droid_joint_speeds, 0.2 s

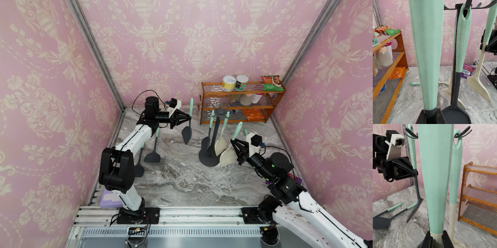R joints 34 33 30 4 -3 0, 236 -136 308, 79 61 1, 61 -79 -2, 11. L joints -11 98 75 8 75 15, 375 59 307, 4 -100 -7, -100 -4 -2, 11. Camera -125 67 877, 63 0 -78, 0 -100 -1

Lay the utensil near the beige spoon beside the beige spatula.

[-0.01, -0.01, 0.00, -0.02, -0.01, 0.00, 1.00, 0.00, 0.00, 0.00, 0.00, 0.00, 0.00, 1.00]
